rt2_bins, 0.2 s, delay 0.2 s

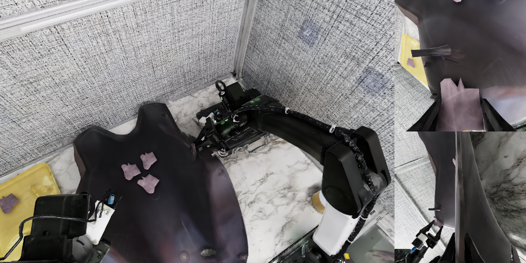R 414 -148 179, 16 87 -47, -47 -35 -81, 11. L 317 185 239, 40 11 -91, -77 -50 -39, 50. Camera 152 -2 752, 46 -27 -85, -51 -86 -1

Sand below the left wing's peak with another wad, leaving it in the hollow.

0 128 128 128 128 128 128 252 128 115 108 137 128 128 226
